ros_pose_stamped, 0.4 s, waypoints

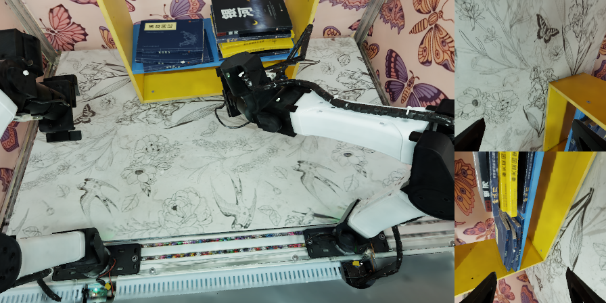R 363 -39 202, 85 24 -48, -44 -21 -87, 74. L 300 319 194, 44 0 -90, 90 3 44, 94. Camera -115 2 710, 49 -4 -87, -8 -100 0
right_pose: {position: {x: 0.3631, y: -0.0392, z: 0.2021}, orientation: {x: -0.706, y: 0.492, z: -0.325, w: 0.393}}
right_gripper: {position: 0.0735}
left_pose: {position: {x: 0.3004, y: 0.3194, z: 0.1944}, orientation: {x: 0.678, y: 0.699, z: 0.159, w: 0.162}}
left_gripper: {position: 0.0936}

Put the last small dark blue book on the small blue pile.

right_pose: {position: {x: 0.3596, y: -0.0435, z: 0.2071}, orientation: {x: -0.702, y: 0.485, z: -0.330, w: 0.404}}
right_gripper: {position: 0.0747}
left_pose: {position: {x: 0.3004, y: 0.3191, z: 0.1945}, orientation: {x: 0.677, y: 0.700, z: 0.158, w: 0.162}}
